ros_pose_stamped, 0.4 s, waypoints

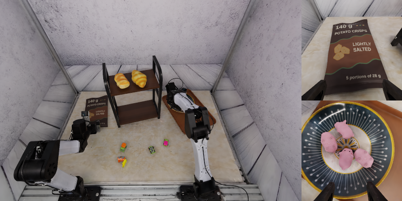R 536 -254 77, 42 -32 -85, -64 -77 -2, 50. L 388 333 86, 87 11 -48, 11 -99 -4, 87. Camera -130 -59 886, 66 0 -75, -1 -100 -1
right_pose: {position: {x: 0.5356, y: -0.2545, z: 0.0769}, orientation: {x: 0.903, y: -0.329, z: 0.262, w: 0.083}}
right_gripper: {position: 0.0496}
left_pose: {position: {x: 0.3884, y: 0.3331, z: 0.0859}, orientation: {x: -0.861, y: -0.037, z: -0.506, w: 0.042}}
left_gripper: {position: 0.0870}

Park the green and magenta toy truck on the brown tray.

right_pose: {position: {x: 0.3833, y: -0.2078, z: 0.1342}, orientation: {x: 0.954, y: -0.187, z: 0.201, w: -0.118}}
left_pose: {position: {x: 0.3886, y: 0.3331, z: 0.0861}, orientation: {x: -0.861, y: -0.037, z: -0.506, w: 0.042}}
